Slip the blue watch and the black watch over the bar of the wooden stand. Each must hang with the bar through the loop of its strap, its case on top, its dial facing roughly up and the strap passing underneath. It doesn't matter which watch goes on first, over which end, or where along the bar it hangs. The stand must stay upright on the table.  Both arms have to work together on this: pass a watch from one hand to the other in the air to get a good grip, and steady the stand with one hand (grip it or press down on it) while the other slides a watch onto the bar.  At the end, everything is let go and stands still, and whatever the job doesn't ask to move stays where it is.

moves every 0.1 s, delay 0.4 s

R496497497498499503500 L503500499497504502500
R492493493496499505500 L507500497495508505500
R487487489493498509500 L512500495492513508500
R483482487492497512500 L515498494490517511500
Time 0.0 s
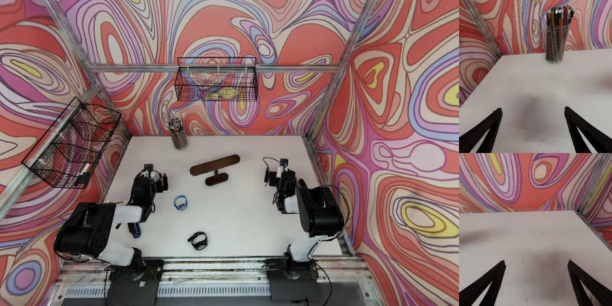C551 R559703390500533594600505498093 L408702378485537592599512511093

R479483485490496514500 L517499494488520513500
R477487485488496515500 L518500494487521513500
R476489483486495516494 L518502493485522514486
R476489482485495516494 L518504490484523514486
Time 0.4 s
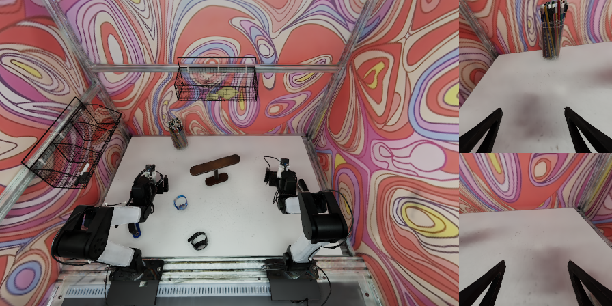C551 R558700388499536593600509498093 L410702376490541591599516504093

R477488481485496516492 L518504489484523514483
R476488480485496516495 L518504487485523513490
R476488479485496516492 L518504486485524513484
R477487479484496515495 L518503485485524512489
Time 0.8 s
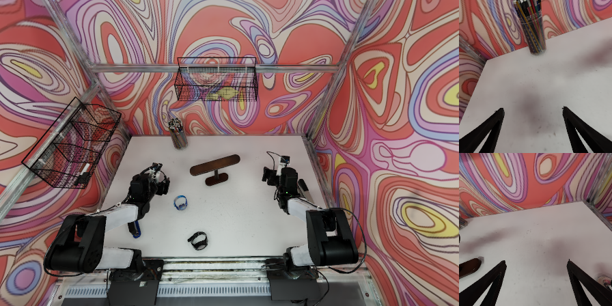C551 R552694383490544589597523500088 L415701375502552586594529480080

R477485479485496515493 L519501485485524512484
R477483478485496515495 L519500485485525512490
R477483477485496515492 L519501484485525512485
R476483476485497515495 L519503482484525512490
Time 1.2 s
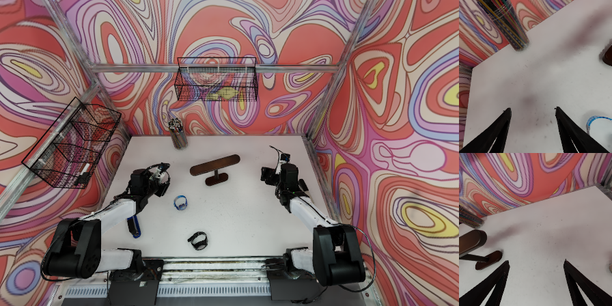C551 R547689378480553583593536499078 L419702373512564576583535457060

R476482476485497515493 L520507480483525511484
R476482476484497515495 L519508479483525511489
R478480476484497515500 L519507479483525511492
R478479475485497515500 L518506479483526510500
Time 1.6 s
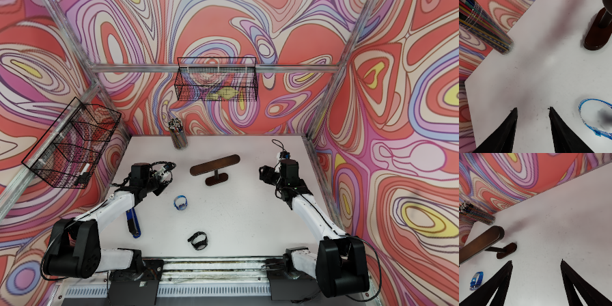C551 R541684373471559575588548496069 L423700372518573566568539438041

R477480474485496515500 L518504478483526510500
R477479473485496514500 L517504477483525510500
R477478474485496514500 L517503476483525510500
R478478475485497514500 L515503476483524509500
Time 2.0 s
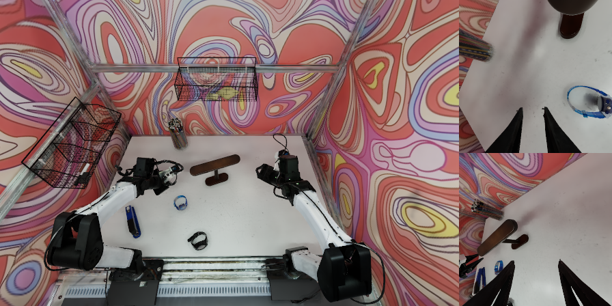C551 R535679368462565566581558490065 L428700369522583551548536420029

R483484479488497511500 L510504478486518507500
R485487481489498510500 L507503479487516506500
R486488482490498508500 L507503480487514506500
R486486484492497508500 L507501483488514506500
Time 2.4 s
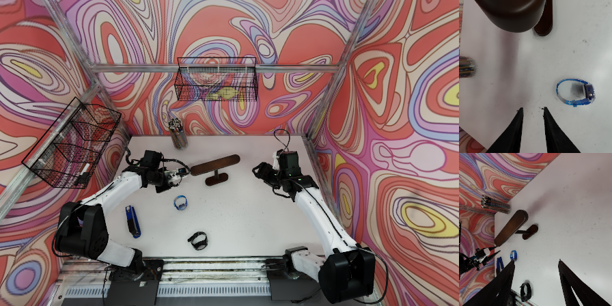C551 R530673363452567557574566485065 L433700367523591535525529408029

R487485487493497507500 L506501484490512505500
R490489490495498506500 L502501485491509504500
R491491491495498505500 L501501485492508504500
R491492491495498505500 L502500487492508504500
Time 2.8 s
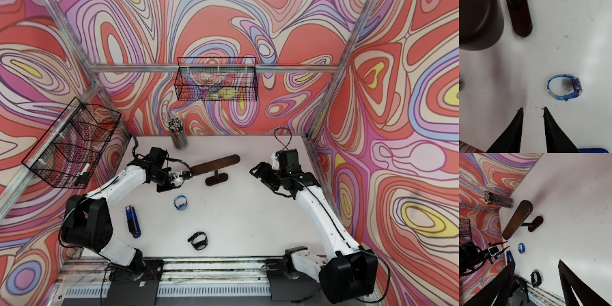C551 R527671359447568551569569479065 L435701365522594525512523403029

R490490491495498505500 L504500488492508504500
R489488491495498505500 L504500488491508504500
R491490492496498505500 L503500488492507503500
R493493494497498504500 L501500488493505502500
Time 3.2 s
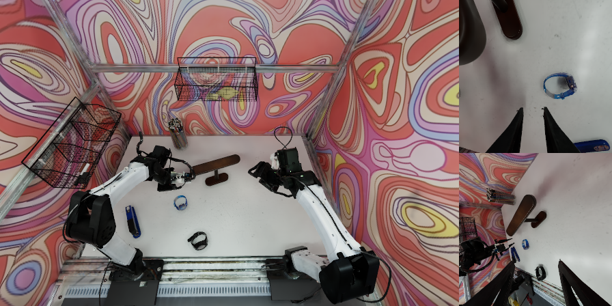C551 R525669357444568547566571476065 L436701363520596519503519402029

R495495495497498503500 L500500488494504502500
R495495496498498502500 L500500490495503501500
R496495497498498502500 L500499491495502501500
R496494498 L500499491495502501500
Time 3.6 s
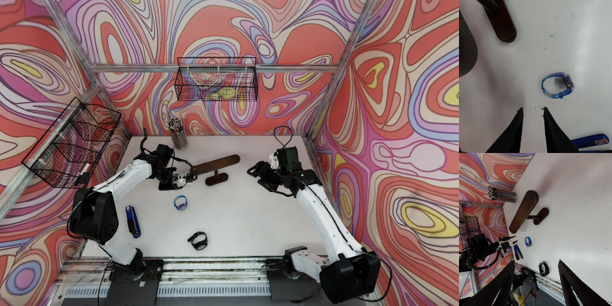C551 R523667355442568545564572474065 L437701363519597515497516401029

R496495498 L500499492496502501500
R497497498 L500500494497501500500
R499500498 L500501496
L501501498
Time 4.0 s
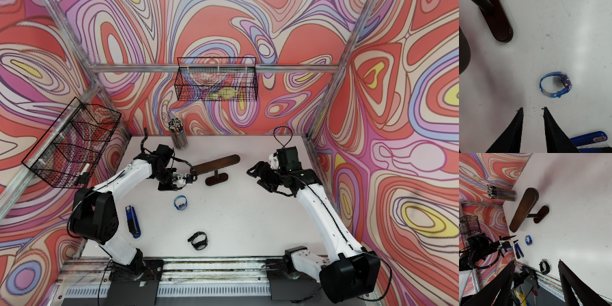C551 R523667355441568543563573473065 L437700362518597513496514401029

hold
hold
hold
L501512500500498502500
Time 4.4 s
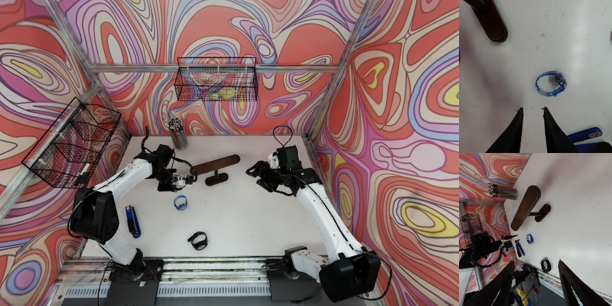C551 R522666354439567542563573473065 L437700360517598510494511401029

L501524500500495505500
L501539500500493507500
L499548501500491509500
L497537505502492508500
L497531509504493505500
L498528511505494503500
L498528509504495503500
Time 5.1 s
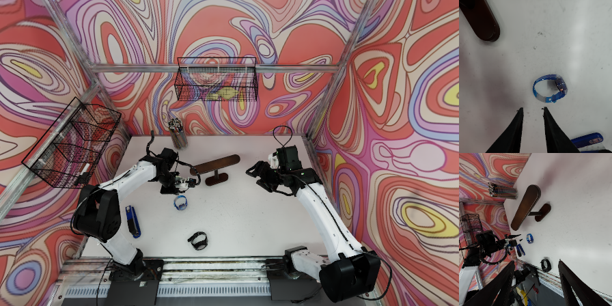C551 R522666354439567542563573473065 L438707359514599508495509401029

L499526507503497502500
L499515506503497502500
L498508505503497501500
L497504503503498502500
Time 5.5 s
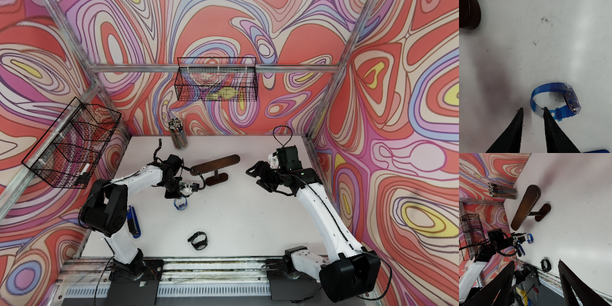C551 R522666354439567542563573473065 L439718359509599509499509400029

L497504501502498502500
L496504499501498502500
L496504499
L497503499500498502472
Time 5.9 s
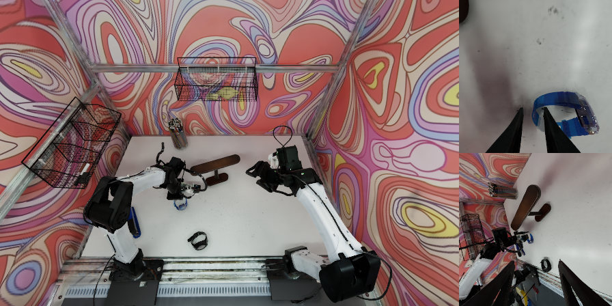C551 R522666354439567542563573473065 L439722361509599510500511401029

L498501500501499501472
L499501500501499500490
hold
hold
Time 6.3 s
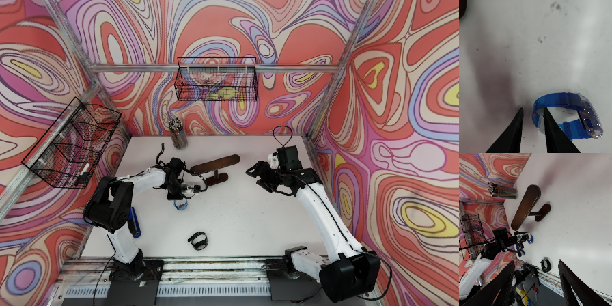C551 R522666354439567542563573473065 L439723361508599511501511401011

hold
R498500499 L499492500
R496500498 L499482500
R493500496 L504470498498497498496
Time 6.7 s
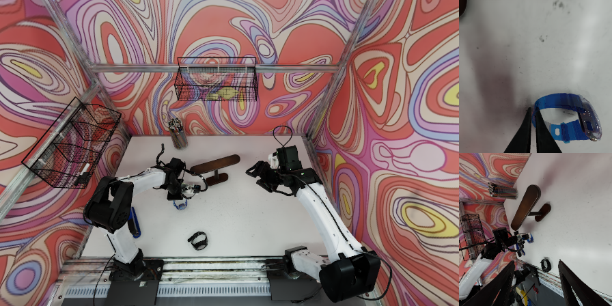C551 R522666354439567542563573473065 L439723361508599512501511401005

R491501495 L509458497497495496496
R491501494 L521449498497490492497
R493501494 L531449495495487488497
R496502495500503500500 L528461491494489489497
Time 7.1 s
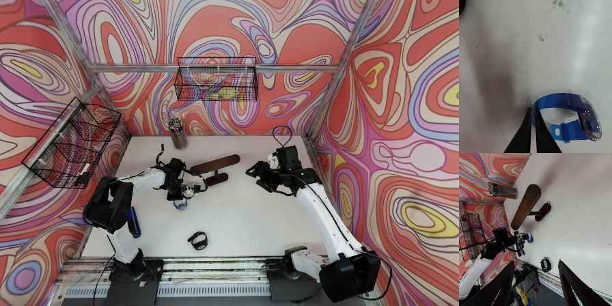C551 R521666354439567542563573474065 L438722360507599511502511401005

R496504495500503500500 L531467488491487488497
R495505495499503500500 L534468488490485487497
R496505495499503500500 L533469491491487488497
R496504495499503500500 L538469494490486487497
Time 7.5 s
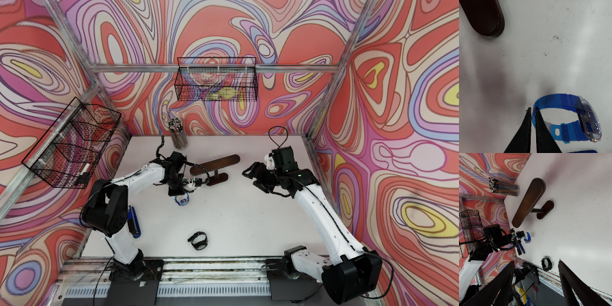C551 R518665352438567541564573476065 L443711361511599510510509401005

R495504495499503500500 L540471493488485487497
R496504495 L536476493488487488497
R495504495 L538477492487487488497
R496504495500503500500 L540477492485485487497
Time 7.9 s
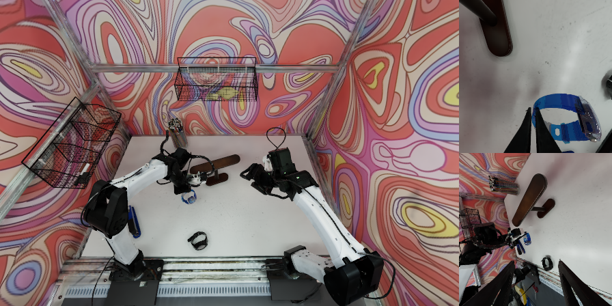C551 R516665351439567541564573476065 L453703359520598506524501403005

R496504495 L536478494487487489497
R496504495500503500500 L539476495487487488497
R496504496500503500500 L540474494486486488497
R496504496499503500500 L536476495487488489497
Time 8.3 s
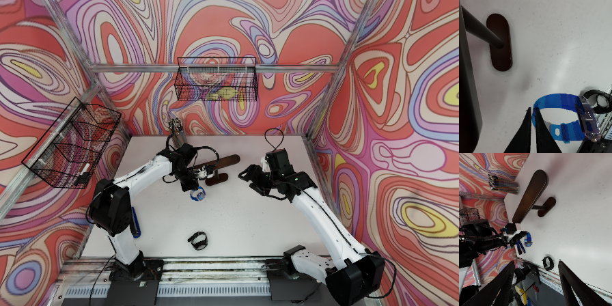C551 R514665350439567541564573476065 L462699359528596501535491407005

R496504496499503500500 L536477495487488489497
R497504496499503500500 L532479494488489489497
R497504496500503501500 L530479495488490490497
R498504497500503501500 L528480496490491491497
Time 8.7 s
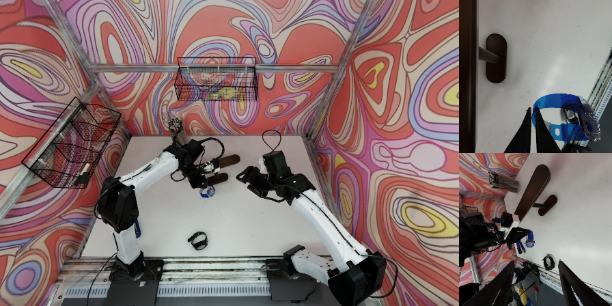C551 R512666348439567541564573476065 L474693359538593496546477414005

R500504498500503501500 L521483498493494492497
R500503499 L518485497494495493497
R500503499 L516486498494496494497
R499504498 L517485500495497493497
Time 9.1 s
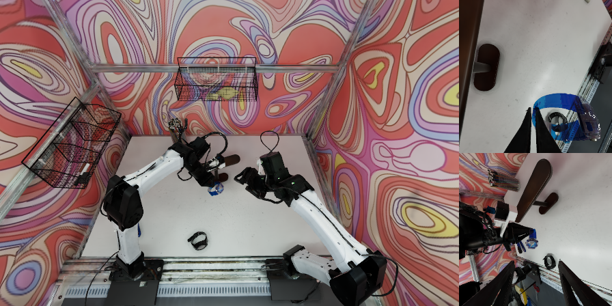C551 R510666347438567541564573476065 L481690358544590492552468421005

R499504497 L518485500496498493497
R499503498 L516486499496498494497
R499502499 L516486499496498494497
L516486499496498494497
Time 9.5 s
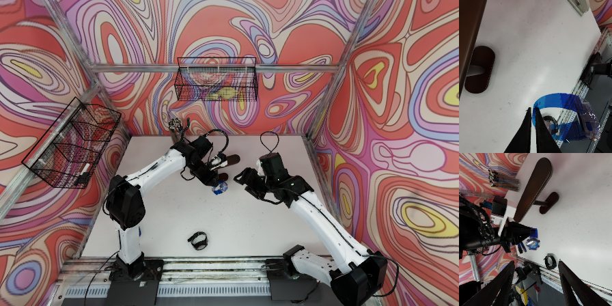C551 R510666347438567541563573475065 L485688357547588491556462426005

R500502499 L513487499497499494497
R500502499 L510489499498500495497
R501502499 L509489500499501495497
R501502499 L508490500499501496497
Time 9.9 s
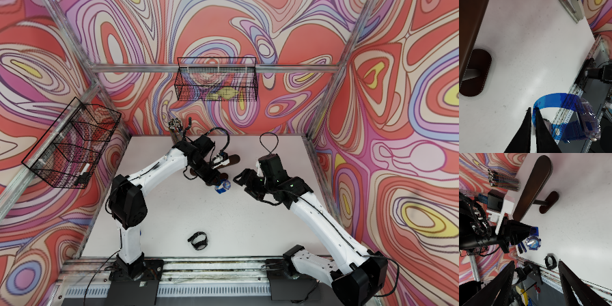C551 R509666346438567542563574475065 L488687357550586490558458430005

L508490500499501496497
L508490500500501496497
L506491500500501496497
L504495499
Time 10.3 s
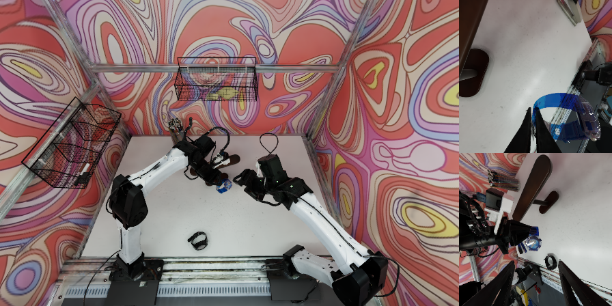C551 R509667346439567542563573474065 L489686357551586489558457431005

L502497500
L501498500
hold
hold
